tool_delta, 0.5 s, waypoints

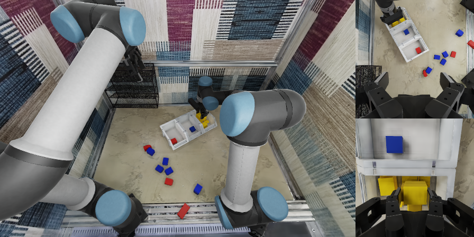R 150 803 687, 0 100 0, -52 0 86, 40. L -155 364 542, 28 96 0, 2 0 -100, 85. Camera 884, -1 77 63, 100 1 0

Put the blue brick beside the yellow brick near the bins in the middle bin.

R500499506501501500515 L500500500
